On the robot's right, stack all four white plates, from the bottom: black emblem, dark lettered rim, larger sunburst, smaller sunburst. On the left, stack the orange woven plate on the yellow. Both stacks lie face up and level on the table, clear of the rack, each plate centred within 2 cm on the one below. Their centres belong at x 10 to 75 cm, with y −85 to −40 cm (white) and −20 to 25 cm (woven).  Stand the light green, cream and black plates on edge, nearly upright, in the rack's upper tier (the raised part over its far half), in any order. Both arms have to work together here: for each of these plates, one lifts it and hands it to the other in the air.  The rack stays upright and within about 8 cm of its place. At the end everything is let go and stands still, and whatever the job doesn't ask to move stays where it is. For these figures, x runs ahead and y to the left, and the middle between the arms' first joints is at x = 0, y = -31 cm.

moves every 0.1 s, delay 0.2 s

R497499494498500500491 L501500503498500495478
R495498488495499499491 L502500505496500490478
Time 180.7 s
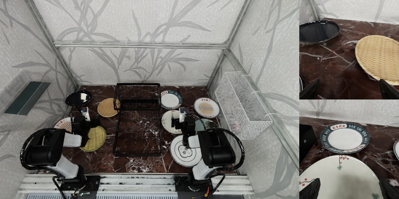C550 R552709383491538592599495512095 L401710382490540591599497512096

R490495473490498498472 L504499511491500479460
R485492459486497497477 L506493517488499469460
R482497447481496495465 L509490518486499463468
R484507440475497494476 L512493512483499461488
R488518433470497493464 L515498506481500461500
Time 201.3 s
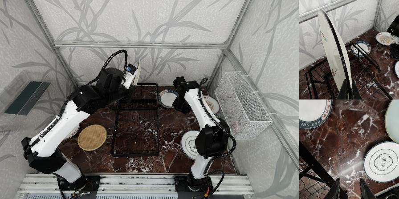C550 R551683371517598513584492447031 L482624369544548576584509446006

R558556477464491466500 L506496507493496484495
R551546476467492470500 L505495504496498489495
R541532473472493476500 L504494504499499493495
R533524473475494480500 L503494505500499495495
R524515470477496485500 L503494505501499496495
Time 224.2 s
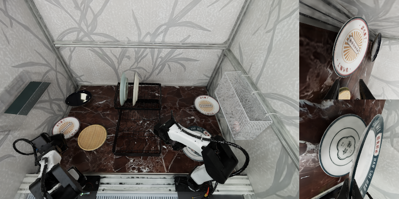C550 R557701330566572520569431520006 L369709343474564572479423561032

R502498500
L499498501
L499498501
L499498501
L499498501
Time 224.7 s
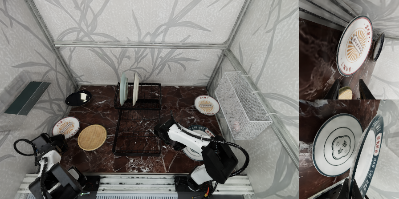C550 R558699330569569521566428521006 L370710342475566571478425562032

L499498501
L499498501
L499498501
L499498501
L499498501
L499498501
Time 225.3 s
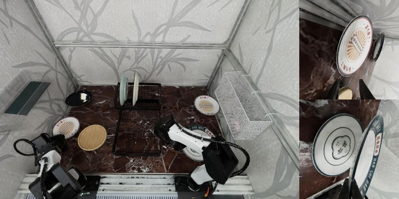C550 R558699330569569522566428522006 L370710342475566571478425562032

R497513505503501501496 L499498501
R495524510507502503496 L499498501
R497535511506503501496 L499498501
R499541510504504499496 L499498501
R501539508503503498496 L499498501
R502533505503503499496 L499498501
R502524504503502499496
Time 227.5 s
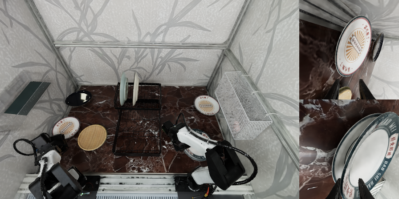C550 R557714330547587514583451526028 L370710342475565571478424562032

R482480500498498506500
R481472512502497508500
R496477525504498507500
R512484533503499505500
R529494546502497500500
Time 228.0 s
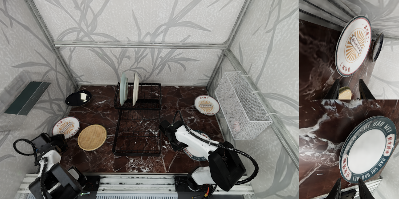C550 R552706332544588517582453531028 L370710342475565572478424562032

R534498561504493497500
R531501575505488495500
R529503584506486493500
R526504590507484493500
R526503593508484492500
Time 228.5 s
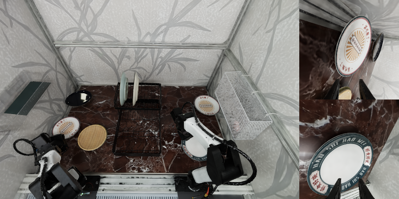C550 R567704346549585517579448532028 L370710342475565572478424562032

R527504594509484492500
R529504595510485491500
R530506589512485491500
R530506584513485490500
R526506571514485491500
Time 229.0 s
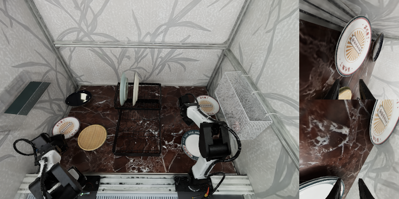C550 R581707378558577528564436543028 L370710342475565572478424562032

R522504563515486492500
R515501550514489495500
R511501539513491497500
R505503528510493499500
R502506520508495501500
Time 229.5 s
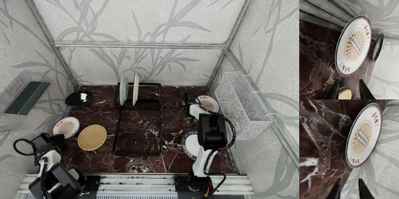C550 R590709393561568541551427545028 L370710342475565572478424562032

R500507516506497502500
R500508514505498503500
R500509513505498503500
R500509513505498503500
R500507511505498503500
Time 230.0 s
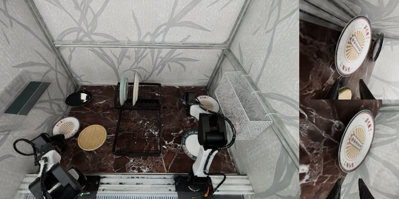C550 R591709396561564546547424545028 L370710342475565572478424562032

R499503509504499503500
R498499507504499503500
R498498505502499502500
R499498503
hold
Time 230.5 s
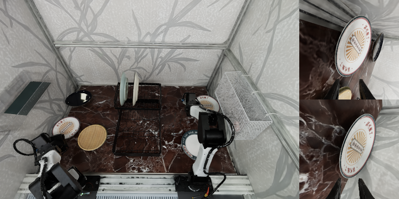C550 R591711399559564549548423543028 L370710342475565572478424562032

hold
hold
R501498501
hold
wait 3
R500501498
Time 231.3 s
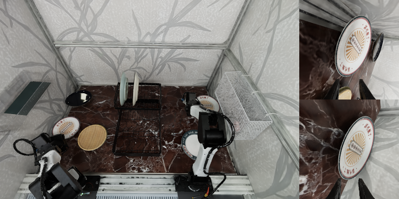C550 R591710399559564550548423542028 L370710342475565572478424562032

hold
hold
hold
hold
R504499508503500500500
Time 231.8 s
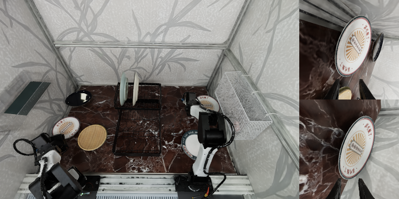C550 R591710399559565549548424543028 L370710342475565572478424562032

R509499516505499500500
R511512512503499500500
R509524506501498500500
R505529503499498500500
R502531501498497500500
R505521508500497500500
R508510514502497500500
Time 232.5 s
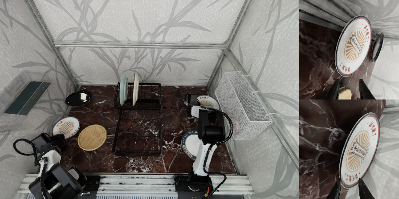C550 R595717401559565548549424542028 L370710342475565572478424562032

R510504516503498500500
R511500518503498500500
R509497515503498500500
R507498511
R503499505501498499500
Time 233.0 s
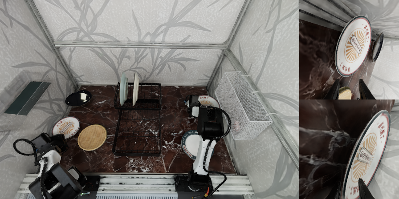C550 R599723404559565548550424542028 L370710342475565572478424562032

R500499501500499498500
R499498501501499498473
R499499501501499498473
R499498501501499498490
R498502499499498500495
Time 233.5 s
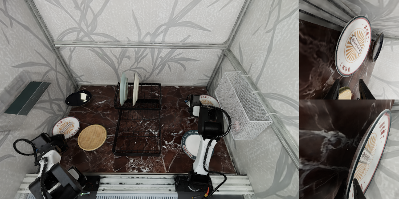C550 R600723405559565549550424541009 L370710342475565572478424562032

R498502499498498500495
R498501499498498500495
R497498498
R496495496
R494482495
R492470493
R488456485498500501495
R486449478497502501496
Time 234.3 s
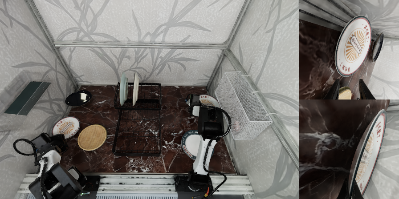C550 R601720406560563549549423540005 L370710342475565572478424562032

R478448462500506502496
R470449449503510502496
R466456433504514501496
R467468422502516501496
R471476417502517500496
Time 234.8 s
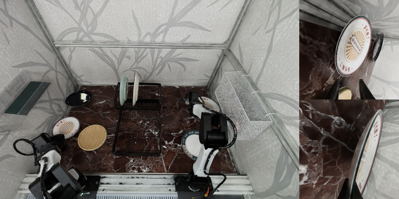C550 R592709393557570543554428544005 L370710342475565572478424562032

R475478415503518499496
R477477415504517498496
R479477415505517498496
R479480418504516497496
R478484420503516495496
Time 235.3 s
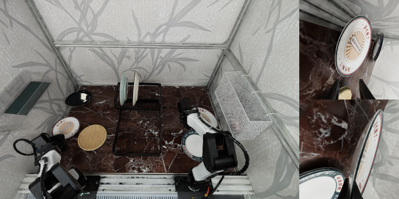C550 R574702360559574534564433536005 L370710342475565572478424562032

R477490430501516493496
R478493437501517492496
R488494451501516492496
R495493463501514492496
R502490478502510494496
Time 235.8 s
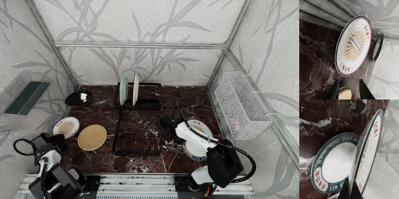C550 R559701339562574527568433530005 L370710342475565572478424562032

R506488487502506494496
R508488492501503495496
R508489494500501494496
R508489494499500494496
R508489495499499494496
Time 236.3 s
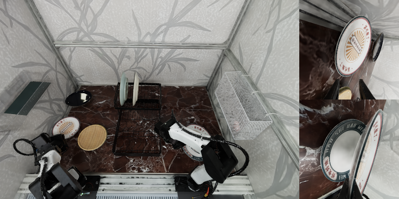C550 R557702333565573521570431520005 L370710342475565572478424562032

R507490496499498494496
R506492497499498495496
R505493499500498496496
R504495501
R502497502
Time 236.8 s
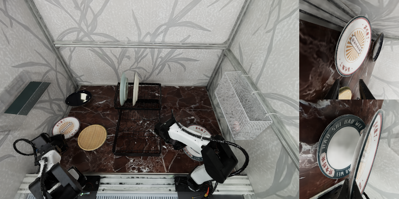C550 R558700331568571520567429522005 L370710342475565572478424562032

R501498502
hold
hold
hold
hold
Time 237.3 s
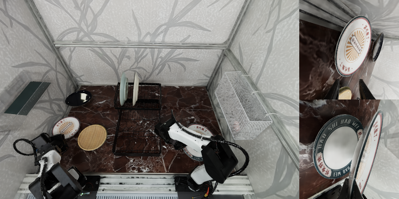C550 R559699331569569521565428522005 L370710342475565572478424562032

hold
hold
R498511503503500500496 L497504503501500502500
R497521506507500499496 L495507506502500503500
R500533503505499497496 L494515507502499503500
R503542498501498494496 L495525506
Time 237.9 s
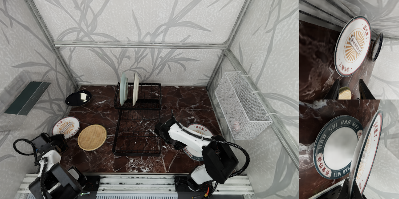C550 R559700332569569523566427520005 L369709344474564573480423560032

R503540496499499494496 L496530504499499499500
R502535496499499495496 L496528504499498499500
R501525498501500497496 L494520508
R502519497501500497496 L494515511501498500500
R501512498500501499515 L493509514
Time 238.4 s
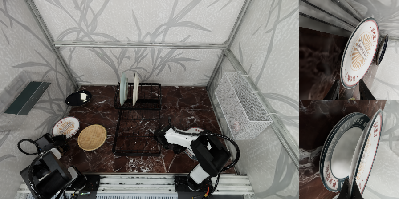C550 R560711331573565523560424523005 L367718345475565571480424562032

R500507498499501499515 L492504516
R501506497499501500512 L492499515502499500500
R500507496 L492497513
R496512495492499507500 L496499505
R493516493486497514500 L499501500
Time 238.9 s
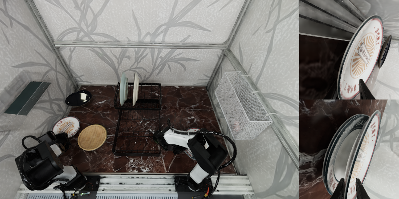C550 R560713331573564525559423523019 L366721350475566571480425563032

R494514493486500524506 L499500500501499499468
R497510492487504532506 L500500500501499499468
R497508491491506531506 L500500501501499499487
R494508491493506528500 L503505498
R484511488492502519500 L502503497
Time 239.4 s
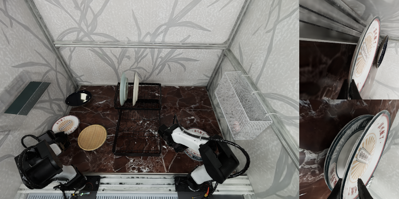C550 R561712332556580519577441524026 L365720352474564572481423561005

R477513486491500514500 L502502498
R475506484490499509500 L502499496
R477498484490499506500 L503496495
R480483489494500505500 L505484493
R483473493497501504500 L507474492
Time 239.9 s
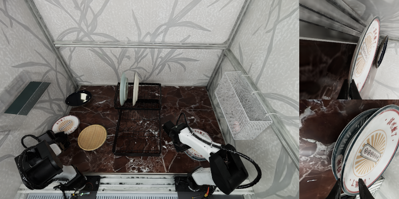C550 R557711329547587514583451527027 L365720352475564572480423561005

R474463491502493507500 L511459494501500500496
R465456489507485509500 L514450497502501500496
R455454481510474508500 L529448498504505499496
R451454477511469506500 L543451498506509498496
R449462473511466502500 L556454495508513497496
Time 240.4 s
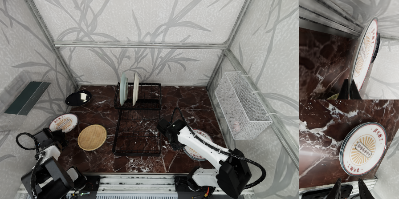C550 R545693328537587531579453539028 L369703350474562574482421559005

R449467473511466500500 L561454495510516496496
R447472472512467498505 L561446495513518496496
R443474472513467498505 L559440495515519496496
R436478471515468496500 L557435493516519496496
R431480470517469494500 L556433492516520496496
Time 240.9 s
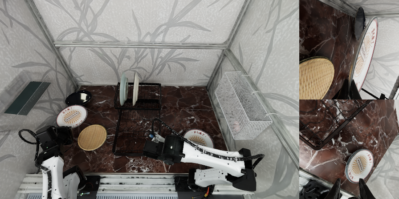C550 R523676316512579561548442566032 L392684347490550586494414550005

R430485472519472492500 L556432489517521496496
R431489474520474490500 L556432487517523497496
R444495482520476489500 L558435483516526497496
R455499488519477489500 L561436480516529498496
R472503494514481492500 L565446474514533499496
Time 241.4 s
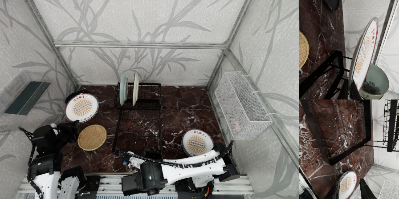C550 R499669306493562578515424563032 L411662343514534593504406533005

R481506496511485495500 L568455469512537501496
R488510496506490496500 L566479464508538504496
R492508496501494499500 L562498462505538507496
R493506496498497502500 L551527468499531512496
R495508496497499502500 L539547476495524515496
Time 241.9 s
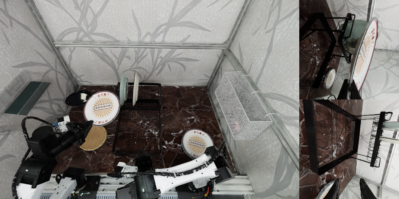C550 R491668305482548586494413548032 L438647331558524578516403518005

R495510495497499502500 L531565490491514518496
R496511495497500501500 L528572499488508520496
R496509495497500501500 L535560506489505517496
R497507496497500501500 L541545508489504513496
R498507497 L537521510494501505496
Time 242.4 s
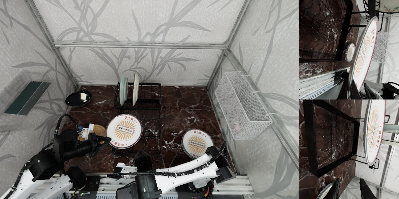C550 R490668305480548586494412547032 L457672319572552545547415523005

R500507498 L531503511498500498496
R500505498 L519490510503498493496
R500503499 L513484509505498491496
L509485508505498493496
L507488506504498494496
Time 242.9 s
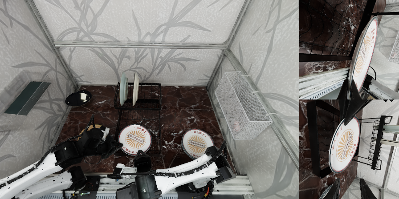C550 R490669304479549585495413549032 L466682319568563537556423529005

L506490505503499495496
L506490505503499495496
L505491505503499496496
L503494503502499497496
L501497502
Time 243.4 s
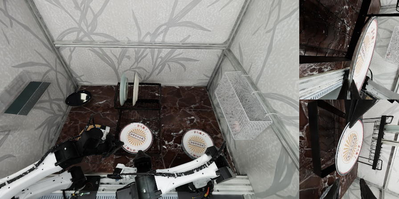C550 R490669304479550584495413550032 L468680320570560539554420528005

hold
hold
hold
hold
hold
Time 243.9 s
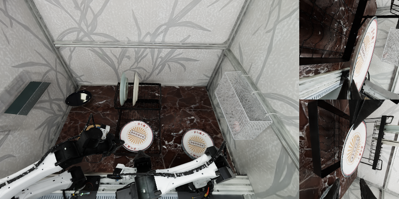C550 R490670304479550584495413550032 L468678321571558541551419527005

hold
L500502499
L500502499
L500502500
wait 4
R494504504500500504500
R487509508500501508500
R487519514500501507500
R489523519501501506500
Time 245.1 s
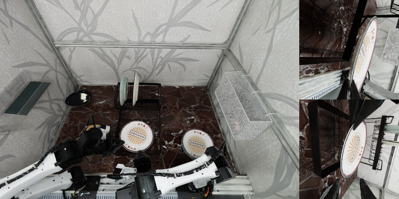C550 R489671304479550584496413550032 L468679321571558540551419527005

R492520521501501504500
R494514521500500504500
R495505518499500505500
R498502515499500504500
R496498506500499504493
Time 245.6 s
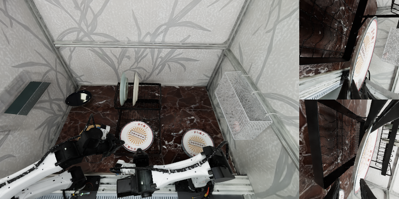C550 R488682312482549585497413550032 L468679321571558540552419527005

R495496501500498503492
R495496499500498503471
R497496500500498502475
R498496500500499502492
R498497500
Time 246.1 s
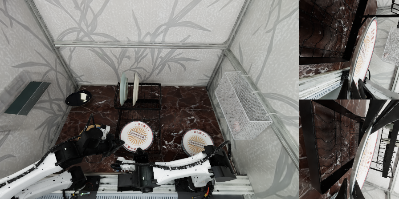C550 R487682314481549585499413549005 L468679321570559540552419527005

R498497500
R498497500
R498497500 L500499500500501500538
R498497500 L500499500500501500538
R499497500 L499499499500500500526
R501496501 L498501499
R502496501 L495499497
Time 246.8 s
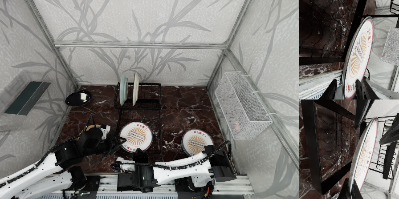C550 R487682314480550584497414550005 L469678321571558540551418527041

R502497501 L492496495
R501498502 L485488491
R501498502 L478481488
R507491499503501502496 L470478494499496502500
R513484497505502503496 L463483500497493504500
